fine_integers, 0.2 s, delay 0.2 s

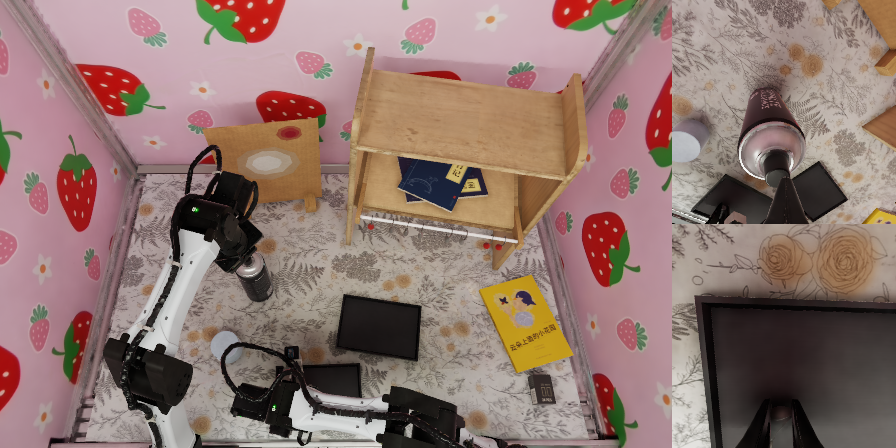R 125 83 24, 22 -2 -98, 7 -100 4, 17. L 395 190 218, 19 -6 -98, 71 -68 18, 0. Camera 0 0 1085, 47 0 -88, -1 -100 0
12469,8271,2362,30884,1125,3408,1736,39486,19044,21833,27583,11801,2327,0

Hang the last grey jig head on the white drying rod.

12894,8533,3347,30500,-4002,3854,0,39486,19038,21837,27582,11801,2327,0
